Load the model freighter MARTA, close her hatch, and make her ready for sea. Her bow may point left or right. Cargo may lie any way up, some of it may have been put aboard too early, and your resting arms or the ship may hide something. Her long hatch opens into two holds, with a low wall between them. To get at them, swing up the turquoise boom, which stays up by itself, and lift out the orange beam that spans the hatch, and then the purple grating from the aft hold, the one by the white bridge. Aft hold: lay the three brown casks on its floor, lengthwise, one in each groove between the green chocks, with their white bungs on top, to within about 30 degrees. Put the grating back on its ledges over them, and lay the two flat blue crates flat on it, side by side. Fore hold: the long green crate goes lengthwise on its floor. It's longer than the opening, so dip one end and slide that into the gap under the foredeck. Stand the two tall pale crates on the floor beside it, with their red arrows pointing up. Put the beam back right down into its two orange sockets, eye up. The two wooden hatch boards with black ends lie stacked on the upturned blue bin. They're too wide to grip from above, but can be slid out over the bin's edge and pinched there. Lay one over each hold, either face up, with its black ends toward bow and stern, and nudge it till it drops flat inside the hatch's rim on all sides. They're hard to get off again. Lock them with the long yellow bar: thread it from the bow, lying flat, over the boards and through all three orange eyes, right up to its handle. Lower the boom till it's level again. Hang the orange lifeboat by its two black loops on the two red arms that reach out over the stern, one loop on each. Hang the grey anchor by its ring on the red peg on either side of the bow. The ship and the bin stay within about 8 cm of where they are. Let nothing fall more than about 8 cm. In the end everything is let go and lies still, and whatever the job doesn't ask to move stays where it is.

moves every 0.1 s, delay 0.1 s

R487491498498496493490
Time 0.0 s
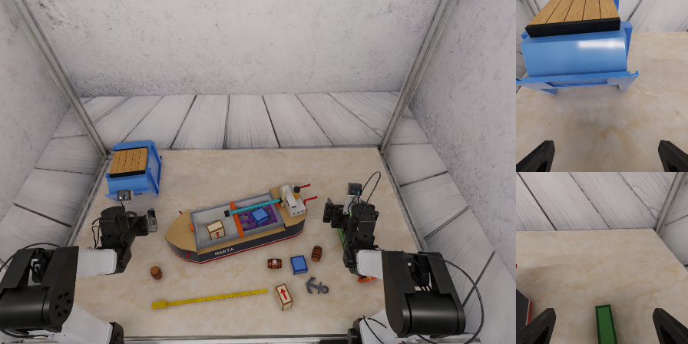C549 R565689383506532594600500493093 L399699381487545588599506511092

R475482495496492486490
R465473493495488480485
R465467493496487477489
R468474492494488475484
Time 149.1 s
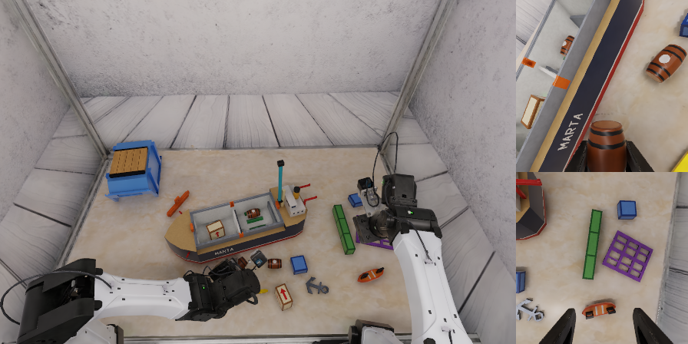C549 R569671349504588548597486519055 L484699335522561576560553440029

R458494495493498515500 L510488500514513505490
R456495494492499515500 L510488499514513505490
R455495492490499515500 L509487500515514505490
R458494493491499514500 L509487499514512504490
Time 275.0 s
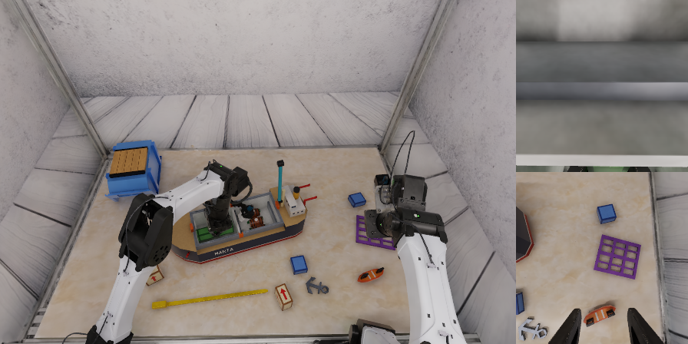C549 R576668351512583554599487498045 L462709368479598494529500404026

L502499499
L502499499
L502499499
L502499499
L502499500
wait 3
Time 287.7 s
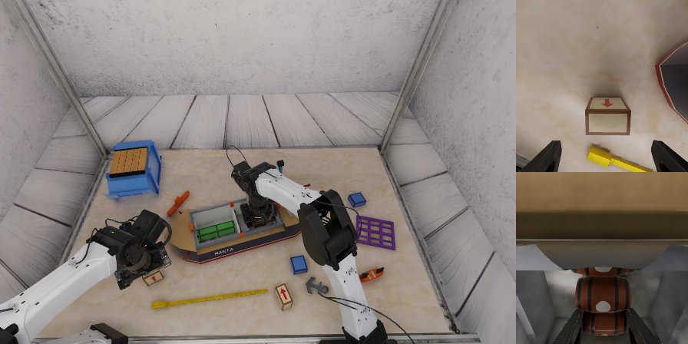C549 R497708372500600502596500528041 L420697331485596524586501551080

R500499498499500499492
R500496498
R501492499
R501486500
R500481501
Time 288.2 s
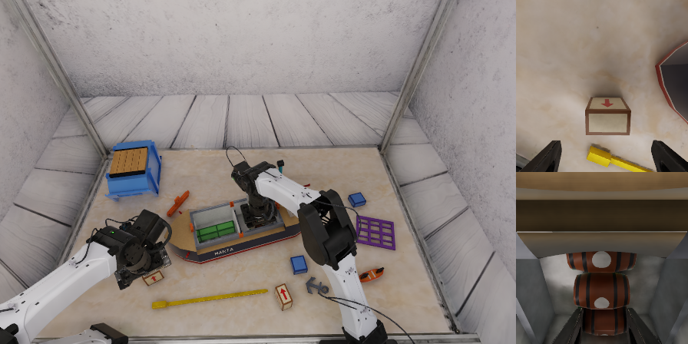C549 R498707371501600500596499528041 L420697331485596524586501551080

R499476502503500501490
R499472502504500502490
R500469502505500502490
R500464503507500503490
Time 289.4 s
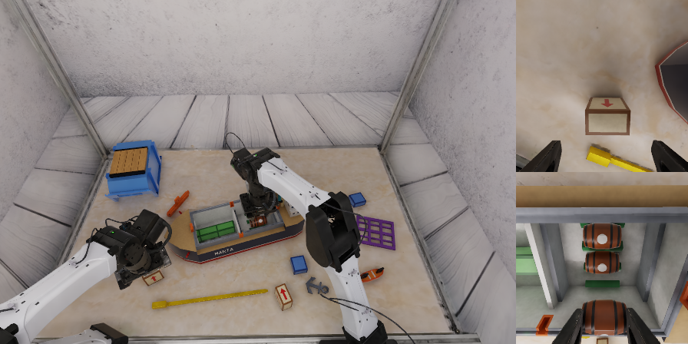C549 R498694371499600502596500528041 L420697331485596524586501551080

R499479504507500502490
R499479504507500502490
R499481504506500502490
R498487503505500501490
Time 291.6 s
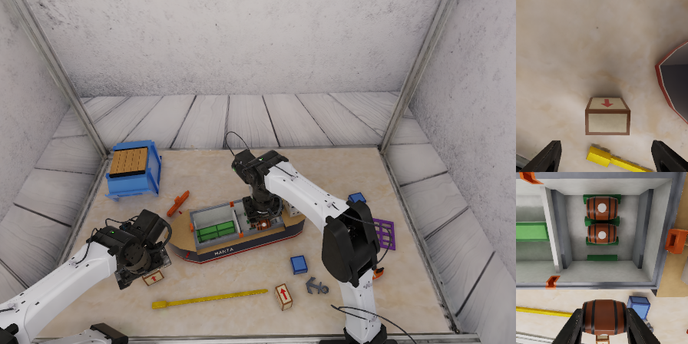C549 R502686359500600506596499528041 L420697331485596524586501551080

R507494458499501503490
R506500458500501505490
R503503467500501505490
R501512474500501505490
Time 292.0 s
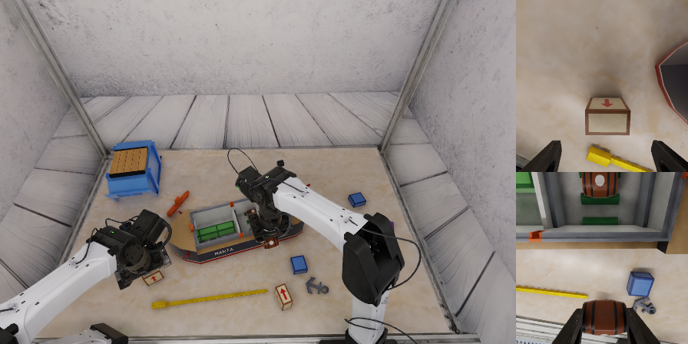C549 R506686344500600503596499528041 L420697331485596524586501551080

R499520479500501504490
R502528476499500503490
R502529477499500503490
R501527481500500503490
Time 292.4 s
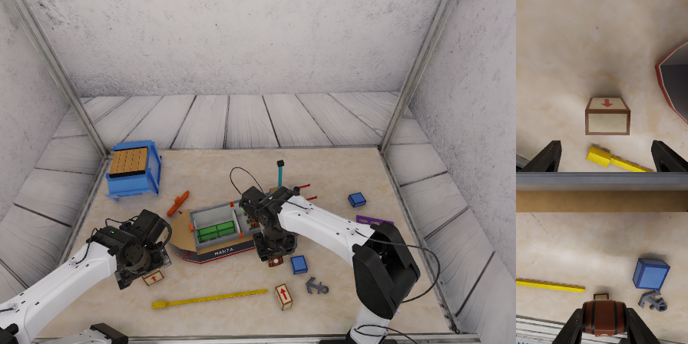C549 R509696336501600500596498528041 L420697331485596524586501551080

R500523486500500503490
R497513493500500503490
R496508497501500504490
R495507499501500504490
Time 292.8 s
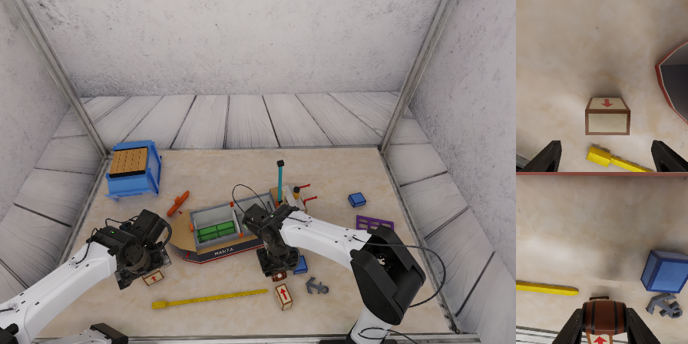C549 R510703332502600500596498528041 L420697331485596524586501551080

R497509497
R497508498
R496507499
R496508499
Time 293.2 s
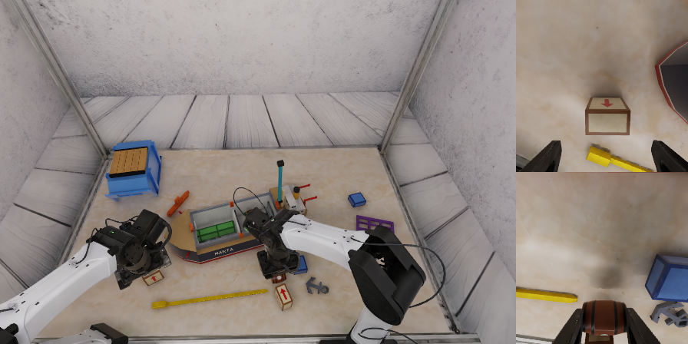C549 R510706332501600501596499528041 L420697331485596524586501551080

R497509498
R497509497
R498510497498500501490
R498510497
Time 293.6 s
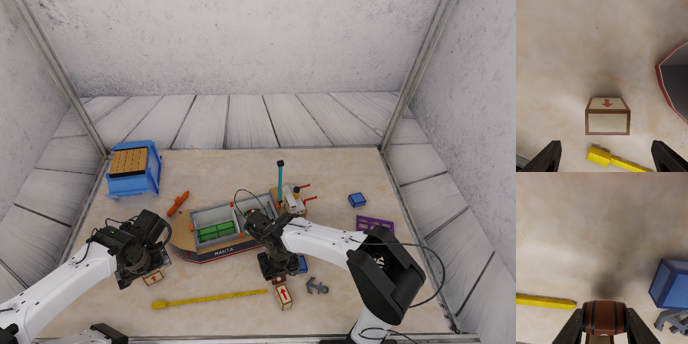C549 R510709332500600502596500528041 L420697331485596524586501551080

R498511497
R499509497
R499506497
R498504497
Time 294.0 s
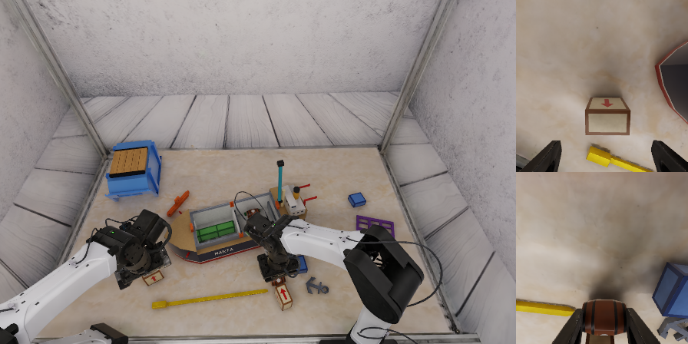C549 R510711332500600501596500528041 L420697331485596524586501551080

R499504497
R499504497
R499503496
R500503497
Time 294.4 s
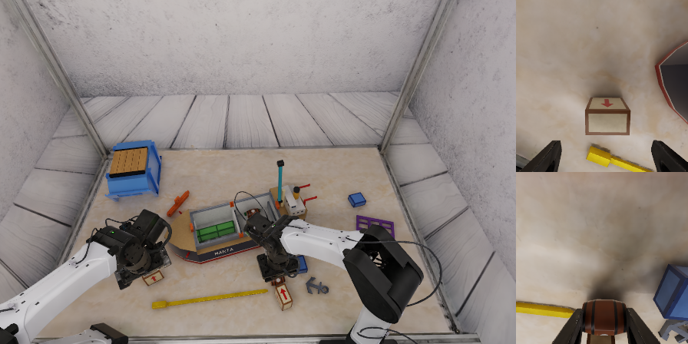C549 R510711332500600501596500528041 L420697331485596524586501551080

R500501498
hold
hold
hold
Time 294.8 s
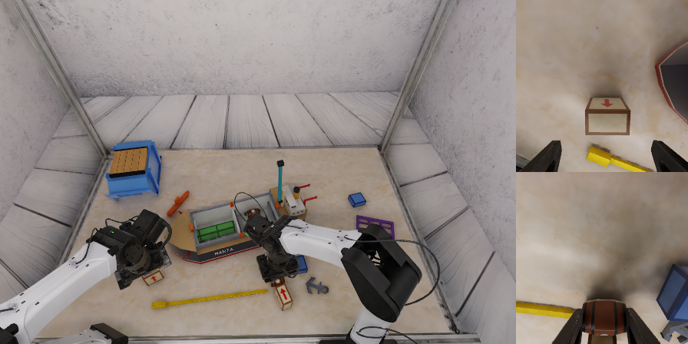C549 R510711331499600500596501528041 L420697331485596524586501551080

R501500499500500499521
R501500499500500499521
R501500499500500499515
hold
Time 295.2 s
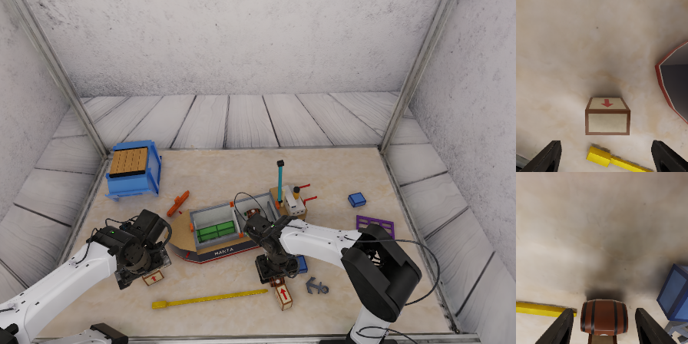C549 R510711331499600500596501528060 L420697331485596524586501551080

hold
hold
R500500500508500502500
R500499500516500505500
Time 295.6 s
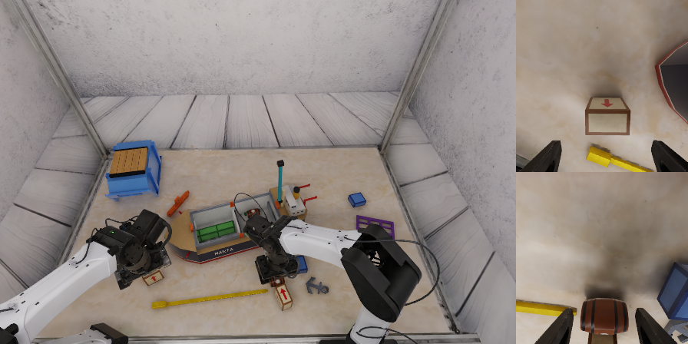C549 R510712330500600500596500528060 L420697331485596524586501551080

R499497501524501507500
R494490510530501511500
R490487517533502513500
R491488518534503513500
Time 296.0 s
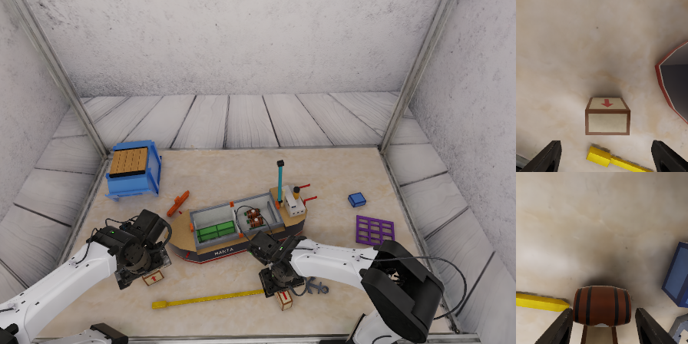C549 R512713326495598519595499531060 L420697331485596524586501551080

R491487518531504512500
R491486518528504511500
R490485519521504510500
R491486518515504508500
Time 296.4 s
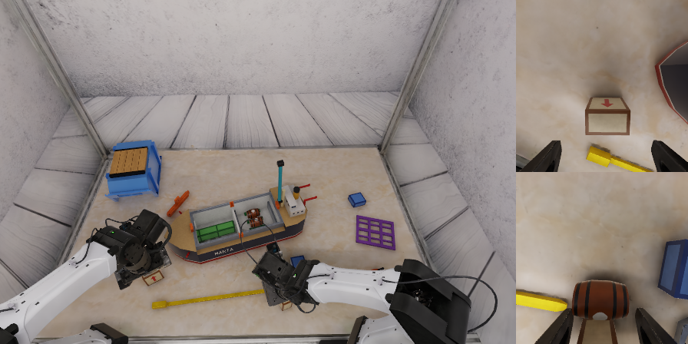C549 R512714326489591539595498532060 L420697331485596524586501551080

R492487516510504506500
R493489513508503505500
R494490511507502504500
R495490510506502504500
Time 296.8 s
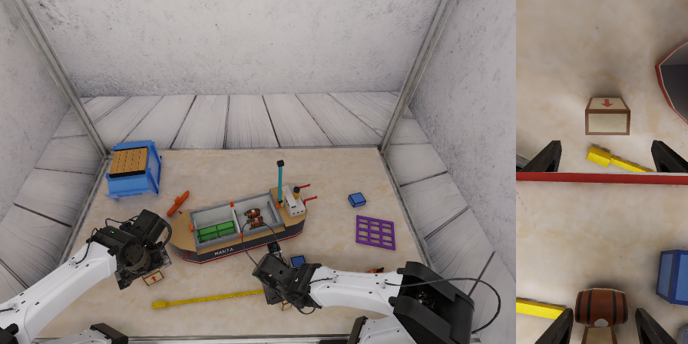C549 R511712328487589543596499529060 L420697331485596524586501551080

R496492508505501503500
R497494505503501503500
R499496503
hold
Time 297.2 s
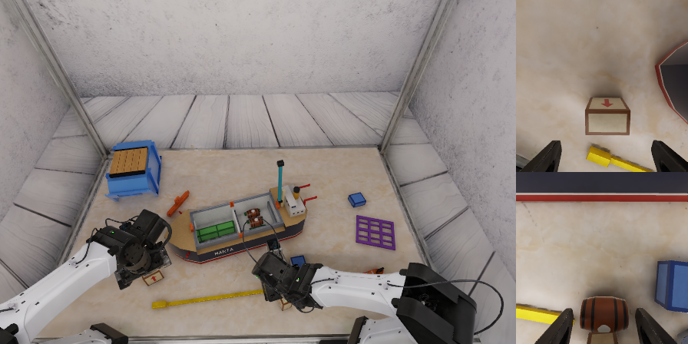C549 R510710330485587547596501529060 L420697331485596524586501551080

hold
hold
hold
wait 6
R500501499500500499472
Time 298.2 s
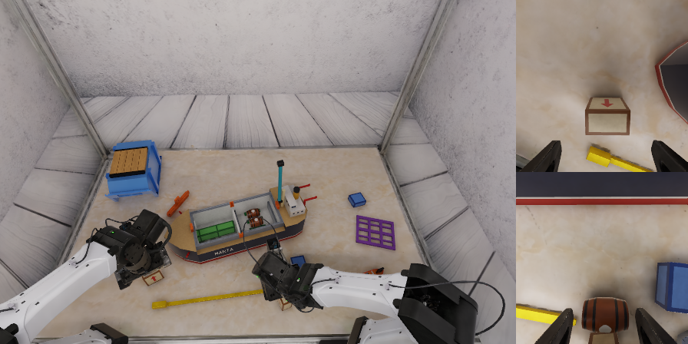C549 R510710330485587548596501529060 L420697331485596524586501551080

R500501499500499499472
R500501499500500499484
R501501500500500499492
R501501500500500499492
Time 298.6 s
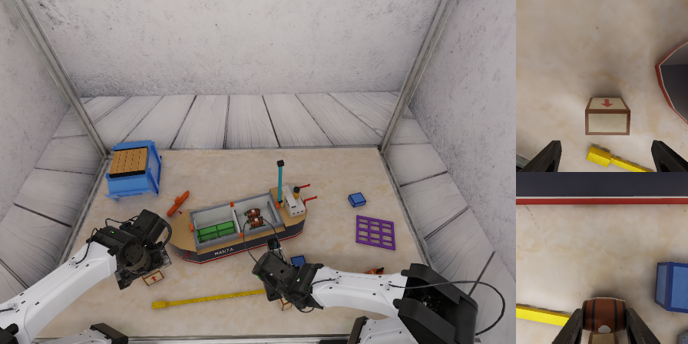C549 R510710330485587548596501529041 L420697331485596524586501551080

R501501500500500499492
R501497500
R502492499
R501483500
R499474501
R496474503
R495478504
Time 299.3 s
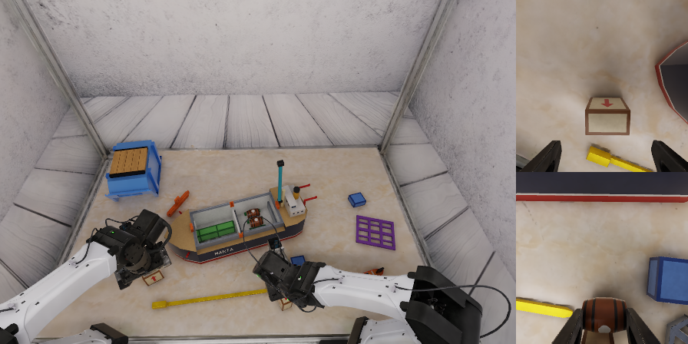C549 R511706329486587547596500529041 L420697331485596524586501551080

R497487502
R497491502
R495491503
R494490504502500503490
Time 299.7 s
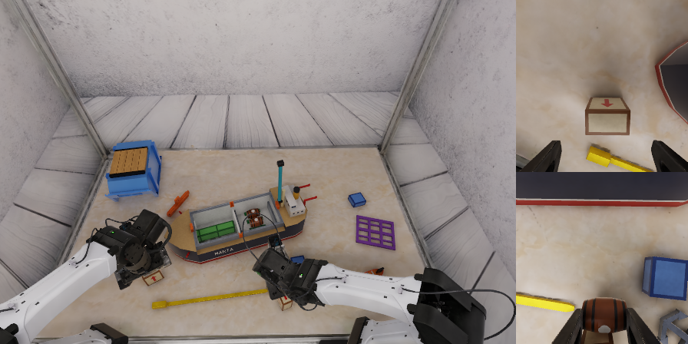C549 R512705329488588546596498529041 L420697331485596524586501551080

R493490505502500503490
R493490505502500503490
R494491504502500503490
R496494503
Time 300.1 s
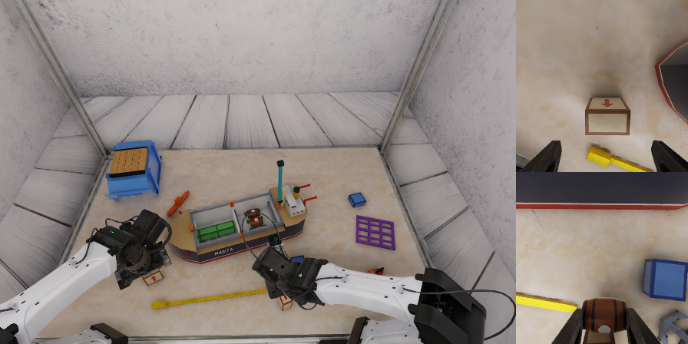C549 R511704329486587547596500529041 L420697331485596524586501551080

R498497501
R499498501
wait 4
R497480509497500498490
R495461518494499496490
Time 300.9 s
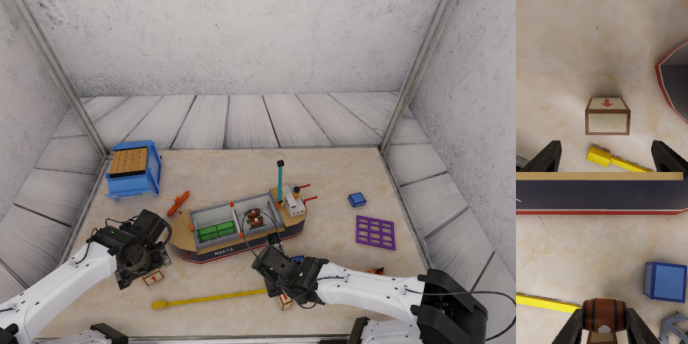C549 R510702330486587547596500529041 L420697331485596524586501551080

R492448527490498494490
R496455527486497490490
R500479522481495486490
R501496520478494486490
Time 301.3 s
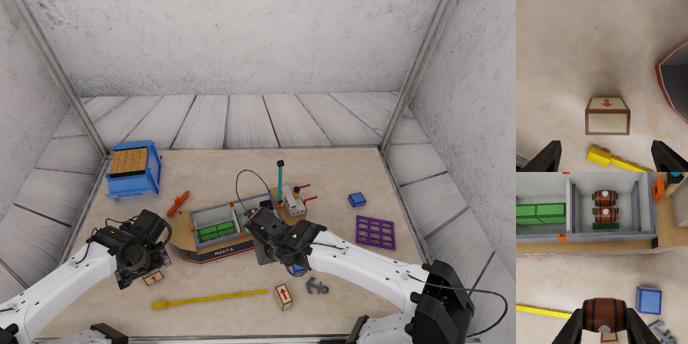C549 R504680345487588545597501526041 L420697331485596524586501551080

R502506516478495488490
R499512519479495491490
R496514521479496493490
R493516526480496495490
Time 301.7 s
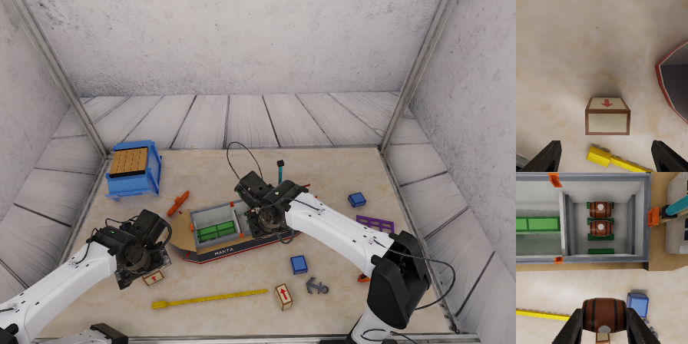C549 R502679356495595531596497527041 L420697331485596524586501551080

R496516514484497496490
R497518509485497497490
R498518505486497498490
R496518511487498499490
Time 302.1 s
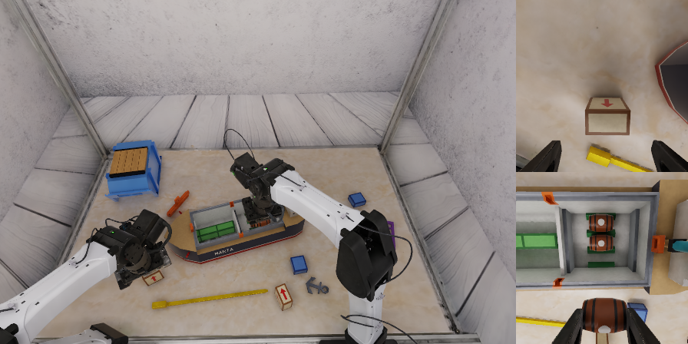C549 R499681364496597522596497528041 L420697331485596524586501551080

R497520511488499499490
R498519506488499498490
R498516503490498499490
R499515501490498499490
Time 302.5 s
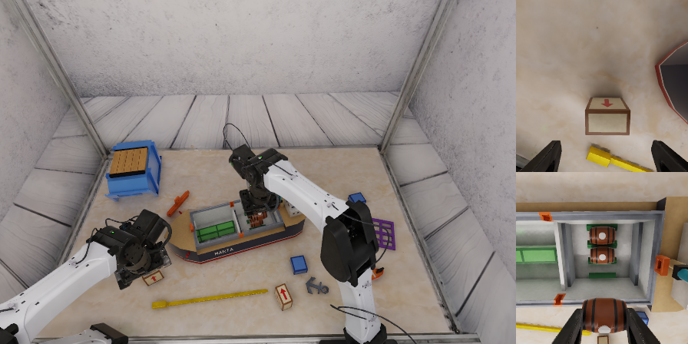C549 R497683370497598518596498527041 L420697331485596524586501551080

R501514498491499499490
R500515499491499499490
R500516499491499499490
R500517501491499499490
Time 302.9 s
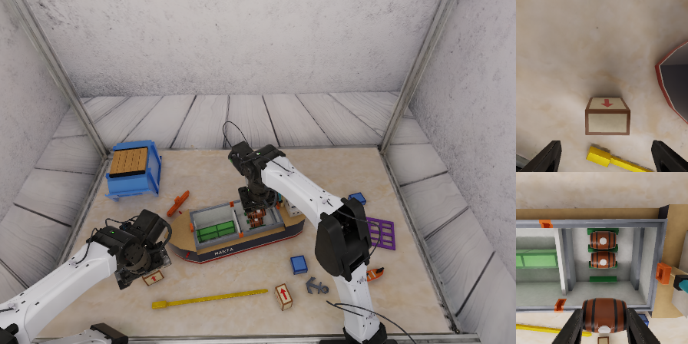C549 R496684372497599516596499527041 L420697331485596524586501551080

R501517499491499499490
R502515496492499499490
R502513494492499499490
R501512494493499500490
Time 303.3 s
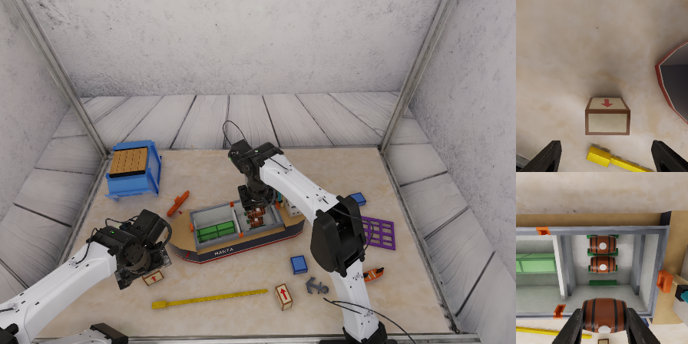C549 R496685373497599514596499527041 L420697331485596524586501551080

R501512494493499500490
R501514494493499500490
R502513494494499499490
R501509495496499499490
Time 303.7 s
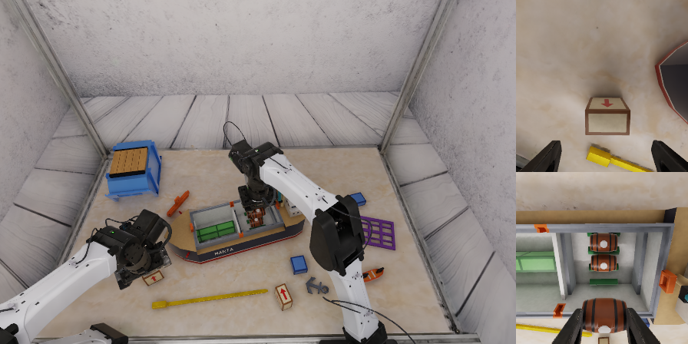C549 R496686373497599511596500528041 L420697331485596524586501551080

R501505496
R501503497
R501502498
R501502499
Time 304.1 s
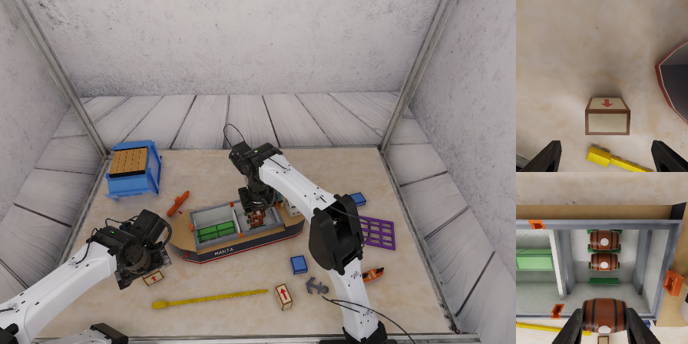C549 R496687372497600509596500528041 L420697331485596524586501551080

R501502499
hold
hold
hold
hold
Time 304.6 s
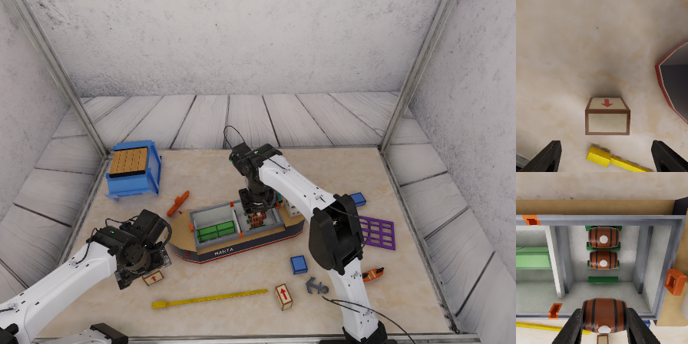C549 R497688372498600508596500528041 L420697331485596524586501551080

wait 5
R499506501499500501490
R498512501
R499519500497500500490
R500523500496500499490
R501523501496500499490
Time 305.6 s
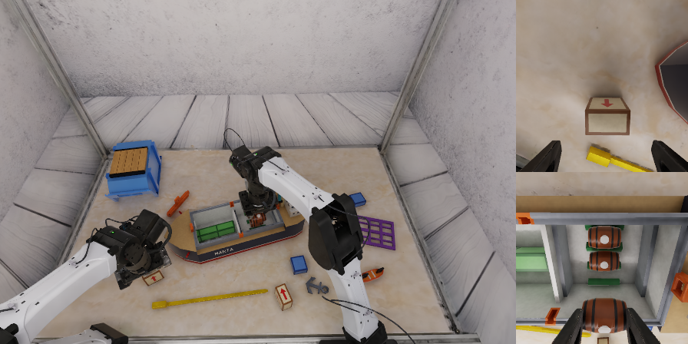C549 R497692371498600506596500529041 L420697331485596524586501551080

R502523500496501499490
R502518500497501499490
R500513501
R499511502
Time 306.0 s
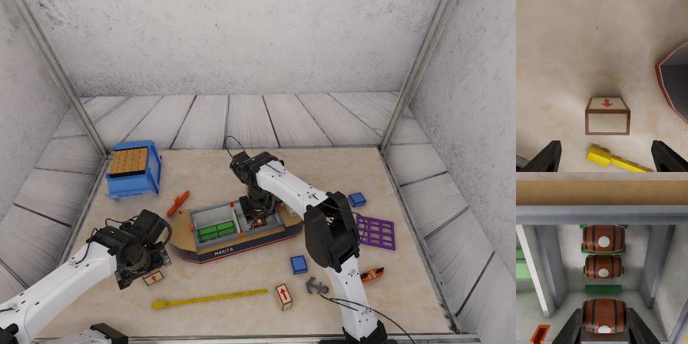C549 R497698371500600503596500528041 L420697331485596524586501551080

R500512501
R501513501
R501513501
R500512501
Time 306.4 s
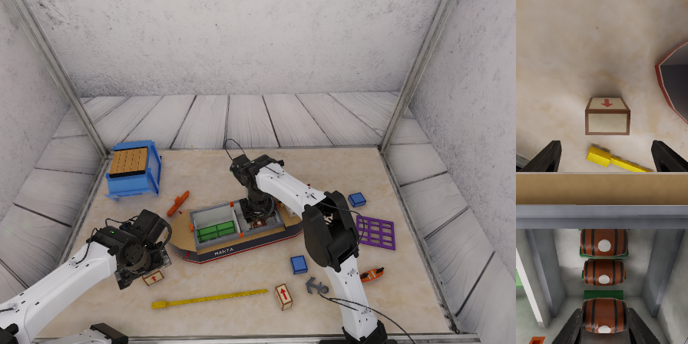C549 R497701371500600502596500528041 L420697331485596524586501551080

R500513501499500500490
R501513501
R501512501
R501510500
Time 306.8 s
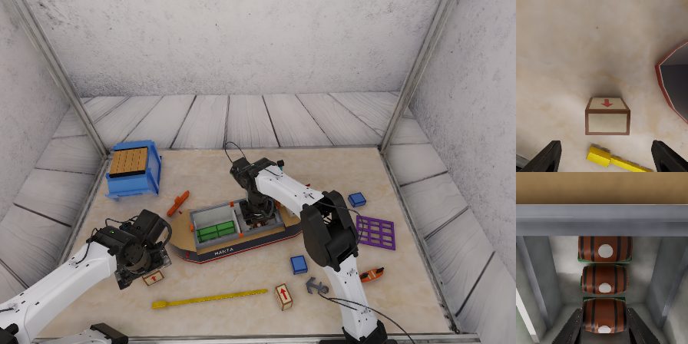C549 R497704371500600502596500528041 L420697331485596524586501551080

R501509500498500500490
R501509501
R501508500
R501507500
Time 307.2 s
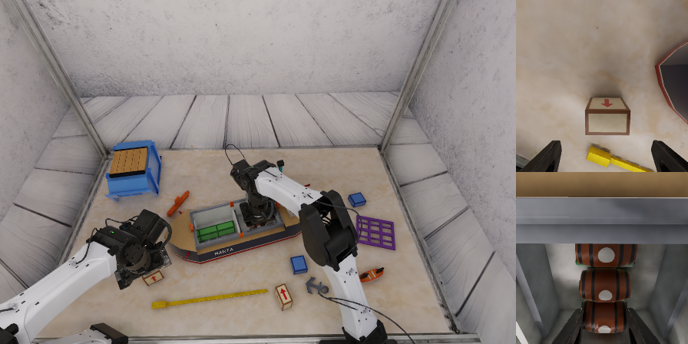C549 R497706371500600501596500528041 L420697331485596524586501551080

R502505500
R502504500
R502503500
R502503500
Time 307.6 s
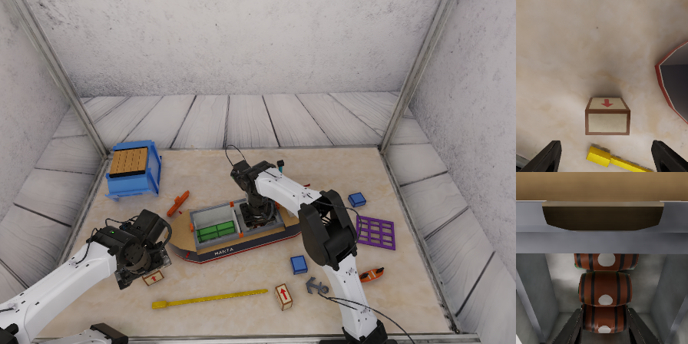C549 R497707371499600501596500528041 L420697331485596524586501551080

R502503499
R502503499
R501503499
hold
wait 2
